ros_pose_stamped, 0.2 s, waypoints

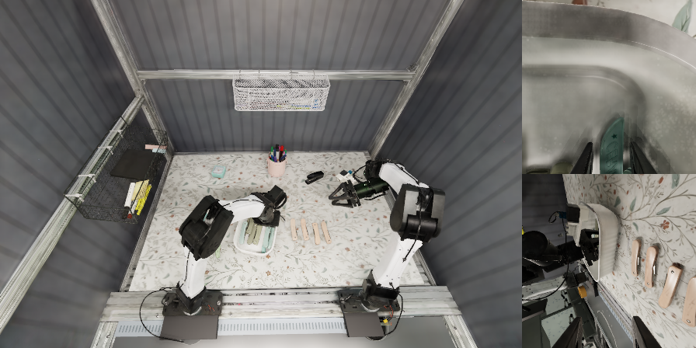R 326 -225 164, -4 86 -51, -4 -51 -86, 39. L 307 28 19, 21 -15 -97, -21 -97 10, 29. Camera -129 68 880, 64 -1 -77, -2 -100 0
right_pose: {position: {x: 0.3260, y: -0.2245, z: 0.1640}, orientation: {x: -0.868, y: 0.007, z: 0.028, w: 0.496}}
right_gripper: {position: 0.0391}
left_pose: {position: {x: 0.3068, y: 0.0279, z: 0.0189}, orientation: {x: 0.986, y: -0.102, z: 0.114, w: 0.063}}
left_gripper: {position: 0.0292}

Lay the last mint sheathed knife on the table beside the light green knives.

right_pose: {position: {x: 0.3258, y: -0.2245, z: 0.1640}, orientation: {x: -0.868, y: 0.006, z: 0.028, w: 0.496}}
right_gripper: {position: 0.0401}
left_pose: {position: {x: 0.3055, y: 0.0309, z: 0.0160}, orientation: {x: 0.987, y: -0.101, z: 0.108, w: 0.061}}
left_gripper: {position: 0.0289}
